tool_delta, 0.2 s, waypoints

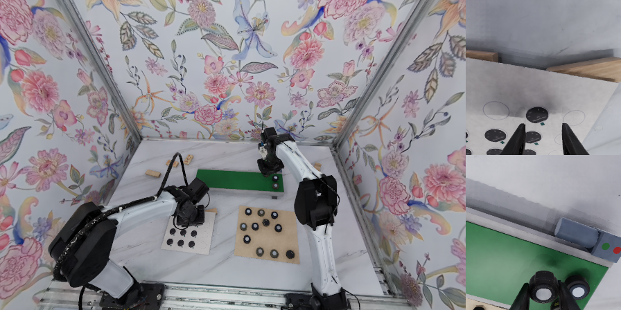R 150 726 517, -5 99 15, 96 1 28, 28. L -154 767 306, 9 99 10, 99 -10 9, 37. Camera 809, -1 76 65, 100 1 0

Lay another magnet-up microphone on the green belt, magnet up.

R494493519501495500493 L502494503510501497499
